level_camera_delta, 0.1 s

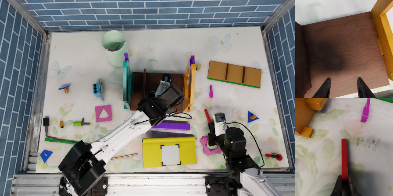R 271 852 99, -18 71 68, 97 1 24, 8. L 47 776 206, 13 87 48, 97 0 -26, 43. Camera 868, -2 97 26, 100 2 0

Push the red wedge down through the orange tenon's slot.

R498492500499500501492 L500500500500500500501
